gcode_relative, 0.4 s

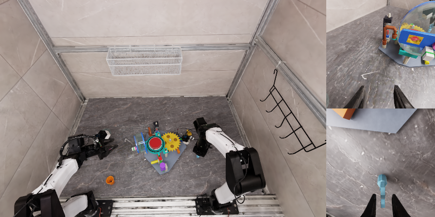R 257 -257 58, 0 -1 -100, 84 -54 1, 24. L 283 220 136, 54 -73 -43, -80 -59 0, 39. Camera -104 -50 896, 64 0 -77, -2 -100 -1

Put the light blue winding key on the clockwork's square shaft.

T1 G91 G1 X-0.4 Y-0.6 Z-5.4 A0.0 B0.0 C0.0 S23.8
T2 G91 G1 X0.0 Y0.0 Z0.0 A0.0 B0.0 C0.0 S39.8
